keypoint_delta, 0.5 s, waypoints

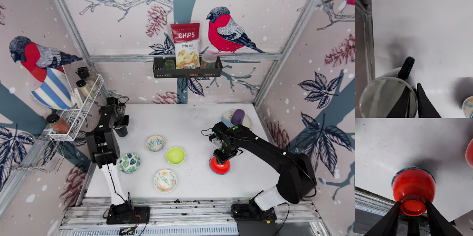R 234 764 355, -1 100 -1, 86 1 51, 47. L -350 782 610, 1 93 38, 100 0 -1, 10. Camera 881, -1 76 65, 100 1 0

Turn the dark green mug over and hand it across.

R500504502503498502490500495 L509454485524492506539499505
